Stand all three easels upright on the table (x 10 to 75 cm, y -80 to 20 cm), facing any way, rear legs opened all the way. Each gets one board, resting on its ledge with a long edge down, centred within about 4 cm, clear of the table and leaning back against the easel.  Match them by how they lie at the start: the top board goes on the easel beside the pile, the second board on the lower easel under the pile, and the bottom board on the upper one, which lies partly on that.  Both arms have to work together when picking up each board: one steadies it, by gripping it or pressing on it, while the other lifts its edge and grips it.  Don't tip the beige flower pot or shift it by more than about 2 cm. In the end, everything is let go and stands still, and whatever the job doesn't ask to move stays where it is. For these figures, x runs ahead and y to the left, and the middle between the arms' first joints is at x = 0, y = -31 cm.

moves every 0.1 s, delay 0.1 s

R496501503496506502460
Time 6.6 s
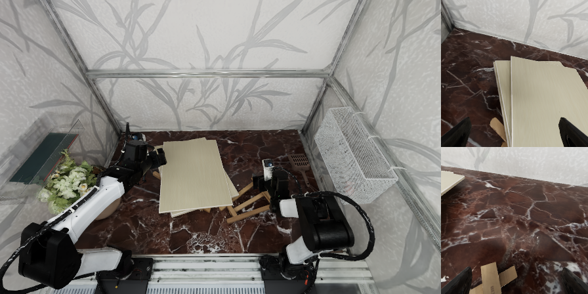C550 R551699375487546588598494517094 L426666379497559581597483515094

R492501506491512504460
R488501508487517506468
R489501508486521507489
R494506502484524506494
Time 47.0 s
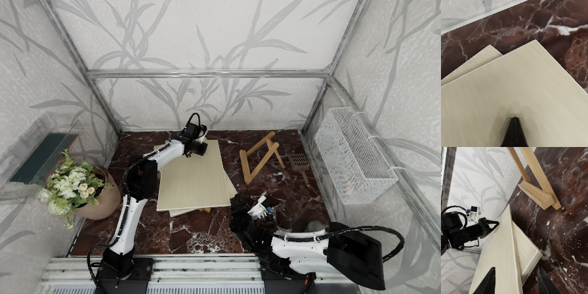C550 R520687339492528596549585480043 L475705419527580554590500456000

R511501525502492483500 L498504497
R510501527502489483500 L498504497
R510501524502491486500 L499504497
R511500523503489486500 L499504497
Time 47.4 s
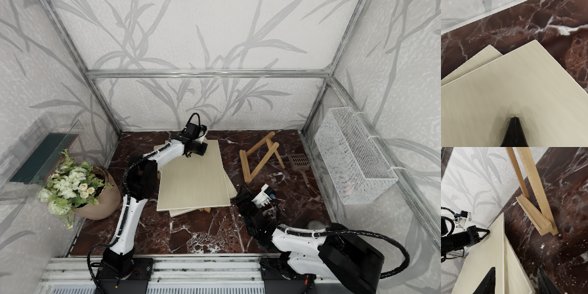C550 R529687351497529596564574480043 L475705419527580554590500456000

R510500524504487485500 L499504497
R510500521504489487500 L498504497
R513500520505488486500 L498504497
R513497520507486486500 L498504497
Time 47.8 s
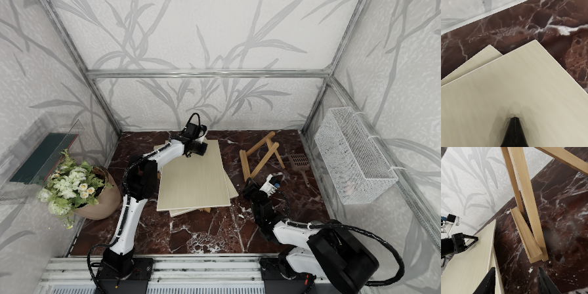C550 R534688359494529596575564485043 L475705419527580554590500456000

R513498517507488489500 L499504497
R511498514507488489500 L499504497
R505496511507487490500 L499504497
R507495511507488491500 L498504497
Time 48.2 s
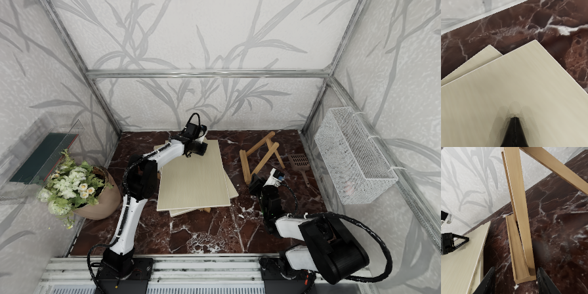C550 R542689364492527596582556491043 L475705419527580554590500456000

R507495510507490492500 L498504497
R500493506506491495500 L498504497
R498491506506492496500 L499504497
R499490506506493497500 L499504497
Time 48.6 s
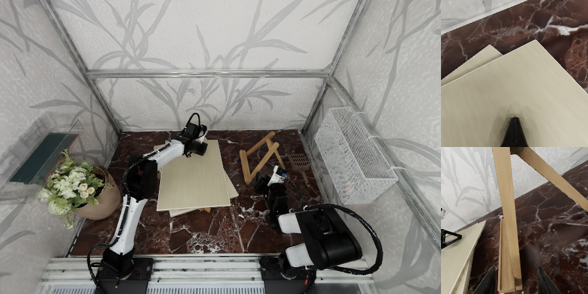C550 R546690367489526596587549496043 L475705419527580554590500456000

R501492507506494497500 L499504497
R503492507506496498500 L498504497
R502492507506496498500 L498504497
R501490507506495498500 L498504497
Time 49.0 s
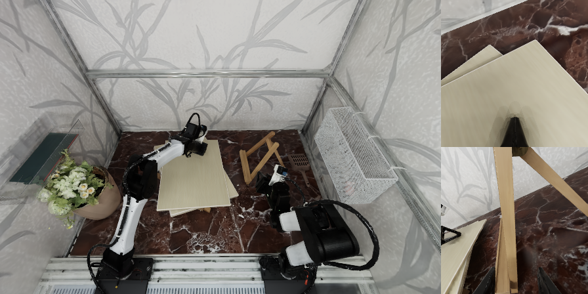C550 R548690369486525596589545501043 L475705419527580554590500456000

R501490507506496499500 L499504497
R498490505505496499500 L499504497
R496492503504497500500 L499504497
R496492502504498501500 L498504497
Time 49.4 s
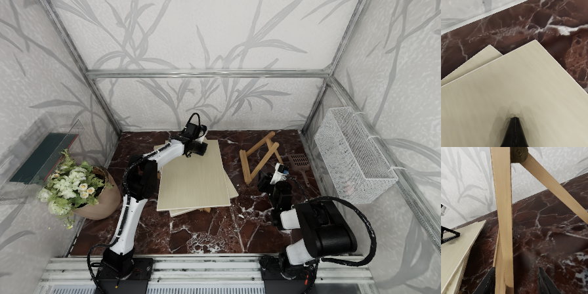C550 R549689370485524596590544503043 L475705419527580554590500456000

R497493501503498501500 L498504497
R498493502503499501500 L498504497
R498493501503499501500 L499504497
R498493501503499501500 L499504497
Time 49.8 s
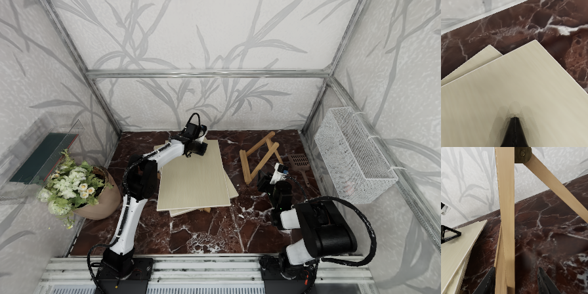C550 R549689370484523596590543504043 L475705419527580554590500456000

R499495501 L499504497
R499497501 L498504497
L498504497
L498504497
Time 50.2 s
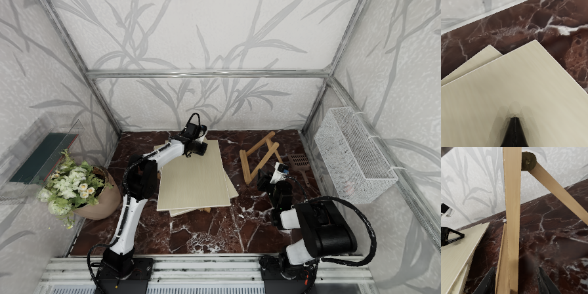C550 R548687371483520596590544506043 L475705419527580554590500456000

L499504497
L499504497
L499504497
L498504497
L498504497
R497503506 L498504497
R493506512500499500500 L499504497
R493507517 L499504497
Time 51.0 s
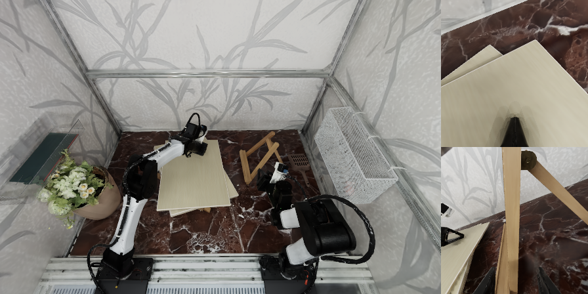C550 R548688372483521596590544506043 L475705419527580554590500456000

R493504519 L499504497
R493499519 L498504497
R493498520 L498504497
R495499512 L498504497
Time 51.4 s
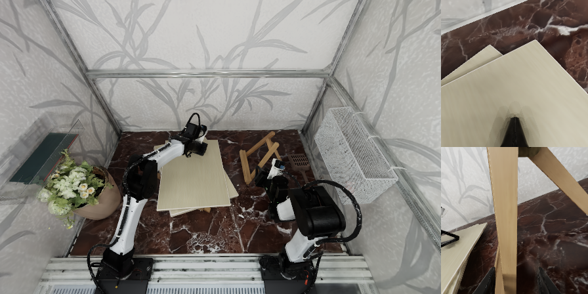C550 R547690379483521596590544507043 L475705419527580554590500456000

R497500505 L499504497
L499504497
R498500499 L499504497
R498500499500500500463 L499504497
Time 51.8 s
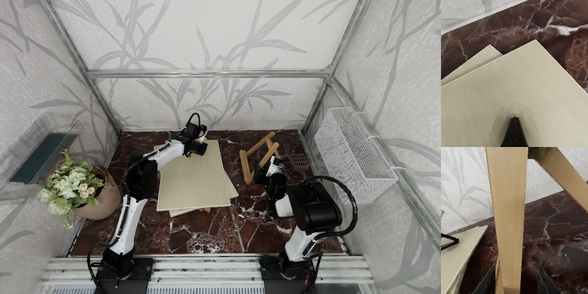C550 R546690381482521596590544507043 L475705419527580554590500456000

R498500499500500500463 L498504497
R499500499500501499481 L498504497
R500502499499501499494 L498504497
R500502499499501499494 L499504497
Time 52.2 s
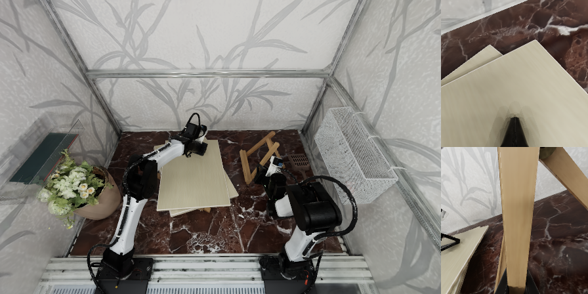C550 R546690381482520596590544507013 L475705419527580554590500456000

R501502499499500500494 L499504497
R501502499 L499504497
R501502499 L498504497
R501502499 L498504497
R501502499 L498504497
R502496500 L499504497
R503490501 L499504497
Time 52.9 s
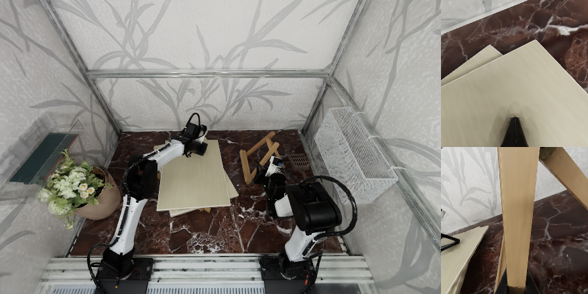C550 R546690381482520596590544507013 L475705419527580554590500456000

R507490509 L499504497
R510490518500498500490 L498504497
R513492524502497499490 L498504497
R512494525503496499490 L498504497
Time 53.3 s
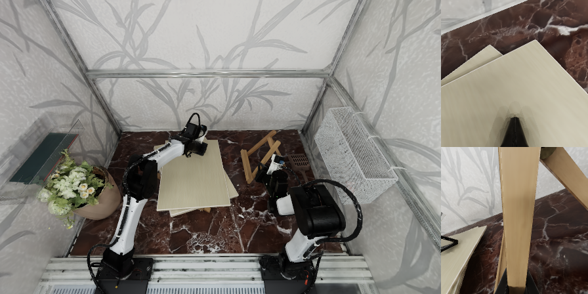C550 R548689383483523596589544505013 L475705419527580554590500456000

R507496521504495499490 L499504497
R504498517503495499490 L499504497
R501501510503496499490 L499504497
R499505506503497499490 L498504497
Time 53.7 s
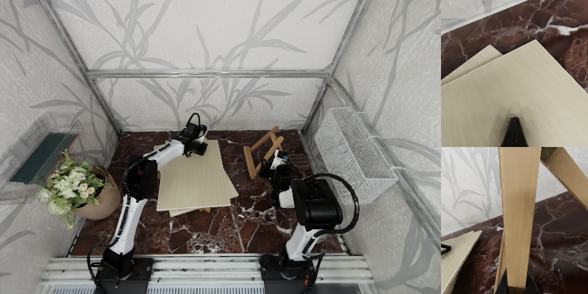C550 R552689388481523596589544507013 L475705419527580554590500456000

R498504504502497499490 L498504497
R498503503 L498504497
R499502502 L499504497
R499502502 L499504497
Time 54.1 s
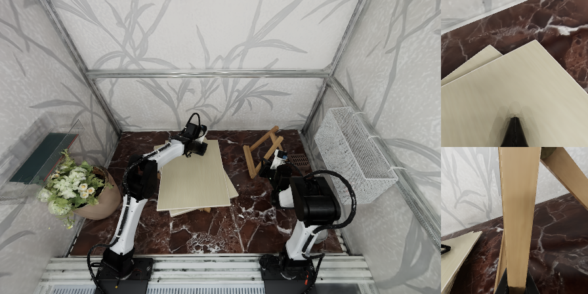C550 R552690389481521596590544509013 L475705419527580554590500456000

R499502502501498500531 L499504497
R498502502500499500531 L498504497
R498501501500499500524 L498504497
R500496501 L498504497
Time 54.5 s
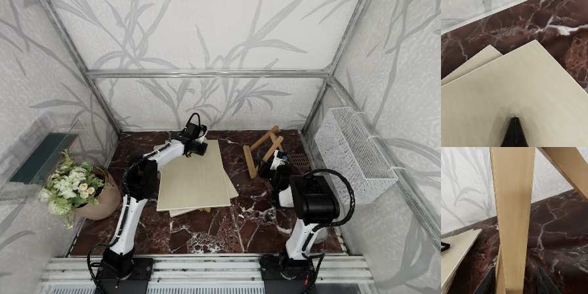C550 R552692389479522595589544509043 L475705419527580554590500456000

R501495501 L499504497
R500496501 L499504497
R500496501 L499504497
R501497501 L498504497
R503495491 L498504497
R505494481 L498504497
R507492472 L499504497
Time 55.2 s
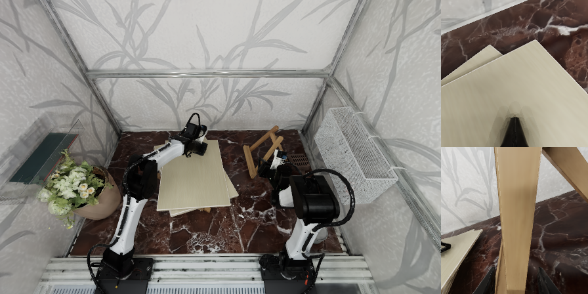C550 R552691389479522595589544510043 L475705419527580554590500456000

R507492468 L499504497
R499492465500500502500 L499504497
R491493461498501504500 L498504497
R480494462495502508500 L498504497
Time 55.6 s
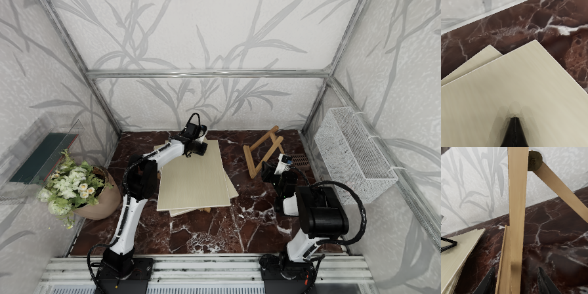C550 R554687380480519596590543510043 L475705419527580554590500456000

R471494465493503511500 L499504497
R469498469491506513500 L499504497
R482509477490507511500 L499504497
R486514477488509511492 L498504497
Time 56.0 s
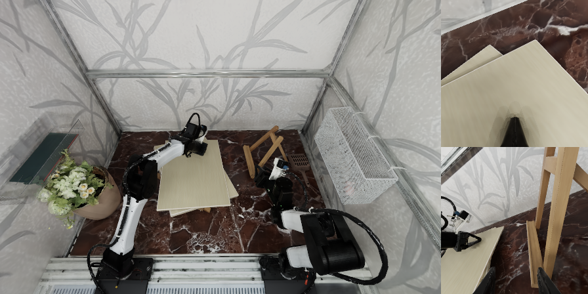C550 R542679370475516596585551514043 L475705419527580554590500456000

R485515475487510512492 L498504497
R478510472488508513495 L498504497
R479506470490509513500 L499504497
R484510469488510513500 L499504497
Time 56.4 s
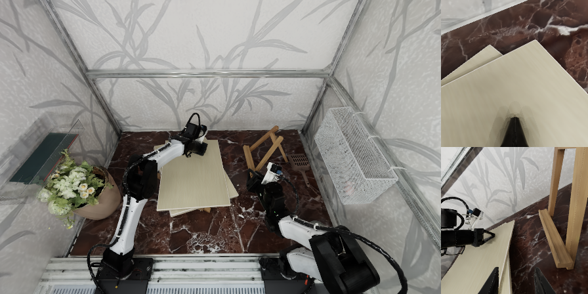C550 R532677363475518595578561509036 L475705419527580554590500456000

R487512471488510512500 L499504497
R490512469489511512500 L498504497
R491513468490511512500 L498504497
R493511471491510511500 L498504497
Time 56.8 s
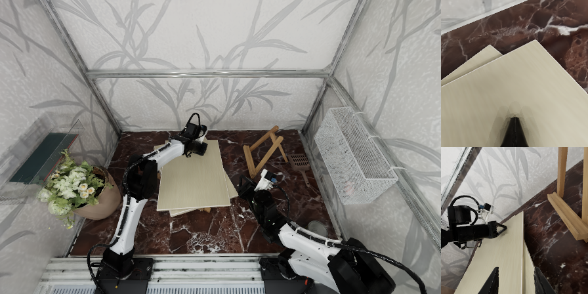C550 R523675354474521594570572503036 L475705419527580554590500456000

R496510470492510511500 L499504497
R497510468493510512500 L499504497
R498508471494509510500 L499504497
R499509470494510512500 L498504497
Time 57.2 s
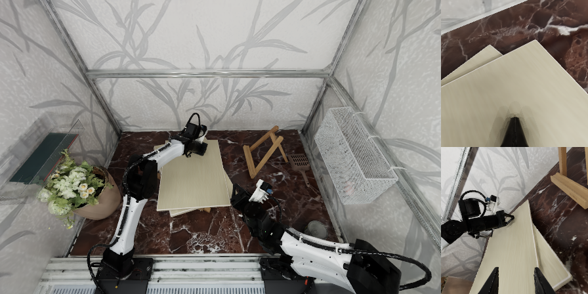C550 R515675343472522593560580499036 L475705419527580554590500456000

R500511468494510512500 L498504497
R500509472496509511500 L498504497
R500512474496509513500 L499504497
R498515474496510516500 L499504497
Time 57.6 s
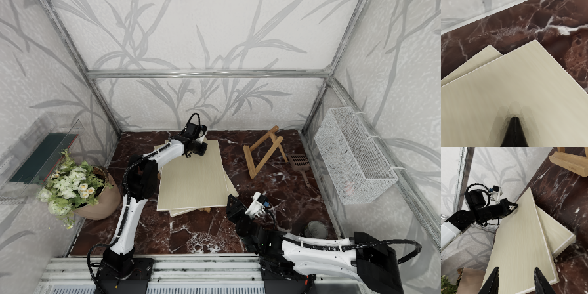C550 R510677332470523593549587495036 L475705419527580554590500456000

R496517475496508515500 L499504497
R497520483496508515500 L498504497
R499519492496509515500 L498504497
R498518495497508515500 L498504497
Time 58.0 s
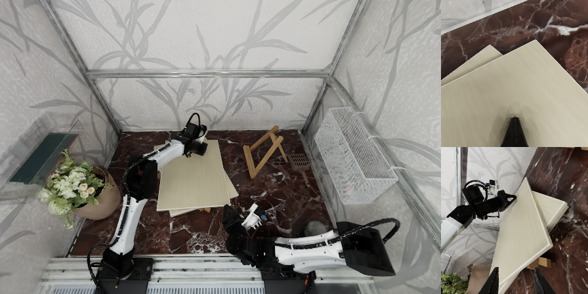C550 R505682324469523592537592489036 L475705419527580554590500456000

R497517496497506513500 L499504497
R500512497498505510500 L499504497
R502509499499505508500 L499504497
R503509500499505506500 L498504497
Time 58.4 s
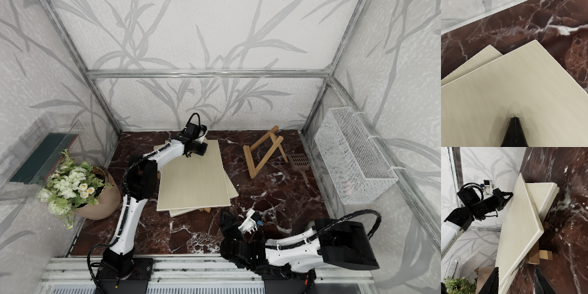C550 R502686323469523592525595485036 L475705419527580554590500456000

R503511501499504504500 L498504497
R503511501499504504500 L499504497
R502510502499504504500 L499504497
R502511502499504503500 L499504497
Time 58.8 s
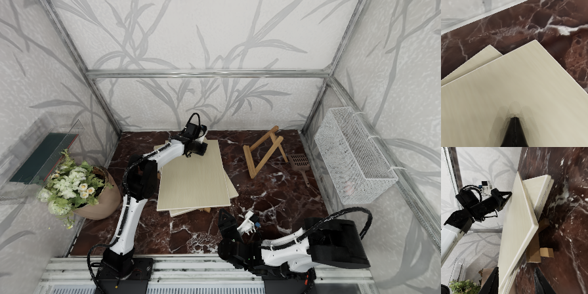C550 R500688323469523592519597483036 L475705419527580554590500456000

R503508502499503502500 L498504497
R505505501500503501500 L498504497
R505503501 L499504497
R506504501 L499504497
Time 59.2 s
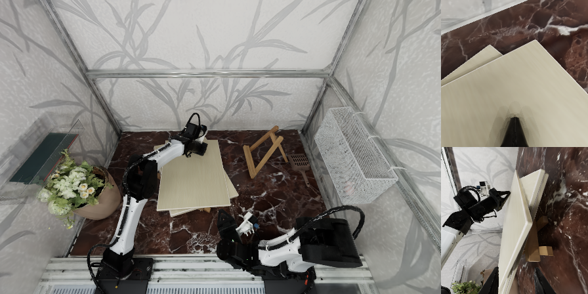C550 R499690323469523592516597481036 L475705419527580554590500456000

R507505501500503498500 L499504497
R507505501500502498500 L498504497
R507505501500502497500 L498504497
R507505501501502497500 L498504497
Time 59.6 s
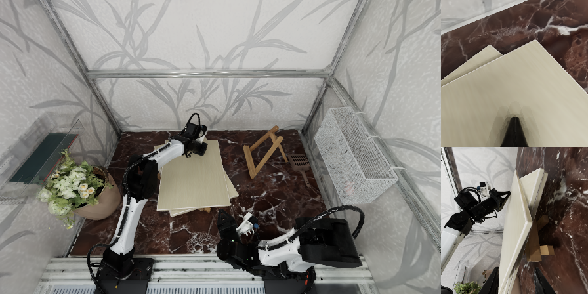C550 R499690323469523593514597481036 L475705419527580554590500456000

R506504501501502497500 L499504497
R505504500 L499504497
R503502500 L499504497
L498504497
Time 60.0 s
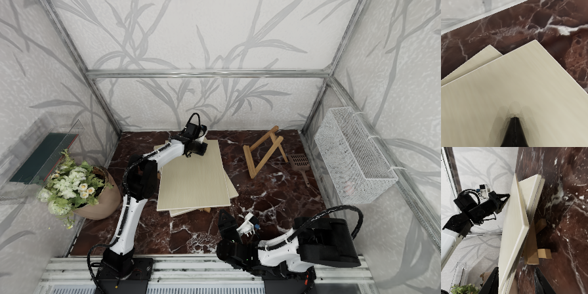C550 R501690324472522593516597481036 L475705419527580554590500456000

L498504497
L498504497
L499504497
L499504497
R496501508 L499504497
R493503516500502500500 L498504497
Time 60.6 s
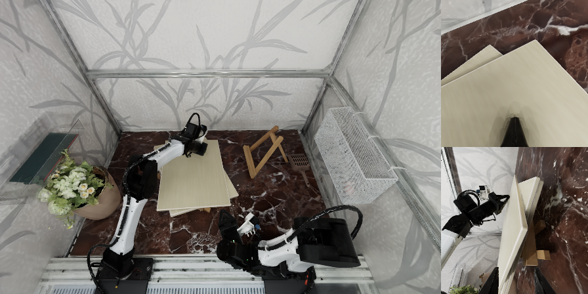C550 R501691324472522593516597482036 L475705419527580554590500456000

R490504521 L498504497
R485501521 L498504497
R480495519500496504500 L499504497
R478492519500495505500 L499504497
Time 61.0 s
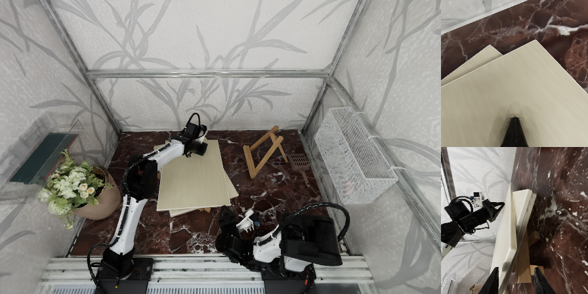C550 R502695330479524595520596480036 L475705419527580554590500456000

R480491513501495505500 L498504497
R482491506501495504500 L498504497
R485492501501495504500 L498504497
R486492500501495504500 L499504497
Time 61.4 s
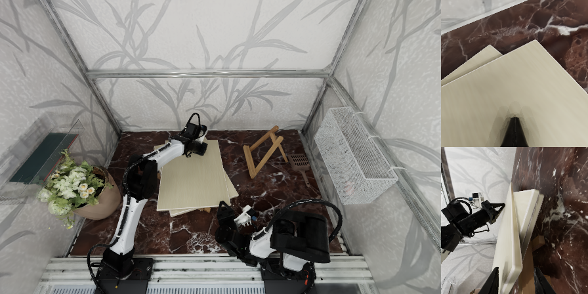C550 R501695334478524595519596480036 L475705419527580554590500456000

R488485502501496503488 L499504497
R490479503500496503488 L499504497
R493473504500497502493 L499504497
R496471504 L498504497
